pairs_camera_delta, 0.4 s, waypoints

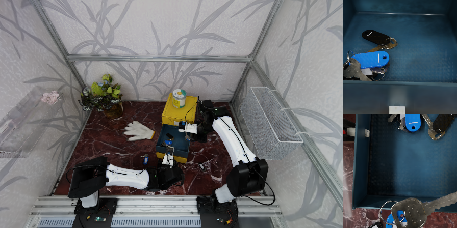R 109 128 776, -40 53 75, 15 -77 62, 21. L -5 229 813, 18 -44 88, 98 17 -12, 12. Camera 887, 1 -64 -77

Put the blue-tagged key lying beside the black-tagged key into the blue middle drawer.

R: position x=-82 y=+9 z=+49 rotation rx=-0.7 ry=+1.0 rz=+2.9 grip=-21 | L: rotation rx=+0.0 ry=-0.1 rz=+0.0 grip=-12
